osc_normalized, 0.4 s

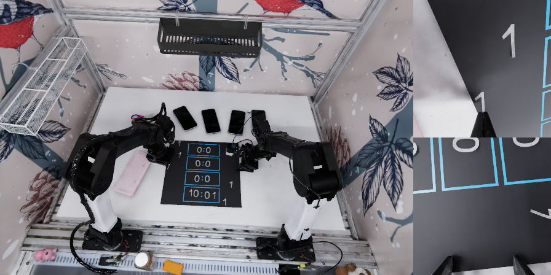R 331 -153 16, 4 49 -87, 100 -9 0, 63. L 300 158 32, -3 -15 -99, -23 -96 15, 0. Camera -113 -13 872, 55 1 -83, 5 -100 2

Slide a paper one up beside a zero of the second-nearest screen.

[-0.002, 0.001, 0.001, 0.000, 0.000, 0.000, -0.37, 0.002, -0.003, -0.010, 0.003, 0.003, -0.005, 1.00]
